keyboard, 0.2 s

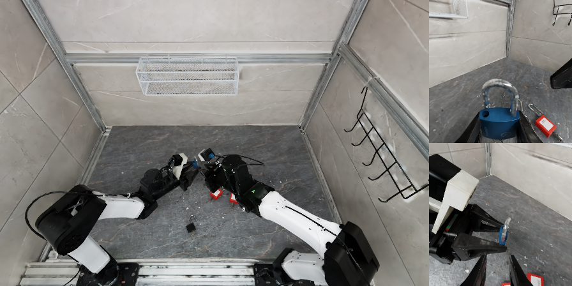R -37 641 420, -66 40 63, 67 -5 74, 23. L -77 690 463, 76 7 65, 65 -4 -76, 38. Camera 880, 0 76 65, 100 0 0

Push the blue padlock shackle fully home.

R> w1 x1 L> q2 x38
